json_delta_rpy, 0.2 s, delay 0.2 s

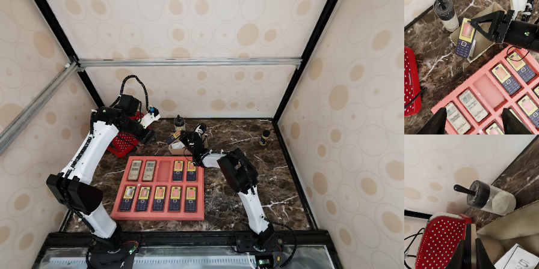R 517 40 129, 87 44 -22, 0 -46 -89, 14. L 378 170 270, 36 -31 -88, -64 -77 0, 64. Camera -129 -55 885, 64 -1 -77, -1 -100 0

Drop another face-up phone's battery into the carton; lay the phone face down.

{"right": {"rotation": {"roll": -15.5, "pitch": -6.5, "yaw": 4.7}, "grip": 0.00}, "left": {"rotation": {"roll": 0.0, "pitch": -0.1, "yaw": 0.0}}}
